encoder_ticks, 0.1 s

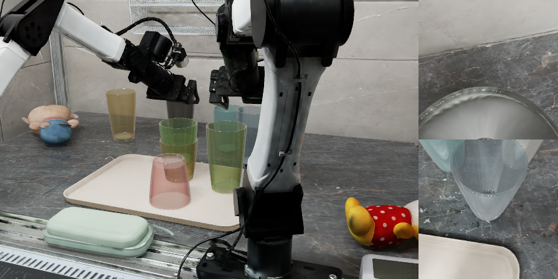R joints 27 70 50 -26 16 14, 331 -189 184, 72 6 -69, 10 -99 2, 91. L joints -25 130 99 -3 -9 -6, 589 67 122, 80 -20 -56, -24 -97 1, 91. Camera -551 -403 403, 90 31 -31, 32 -95 0
2357,2841,2620,1752,2227,2204,91,1766,3529,3173,2019,1945,1983,91

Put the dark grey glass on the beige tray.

2331,2885,2613,1852,2186,2166,92,1772,3533,3174,2023,1953,1989,92
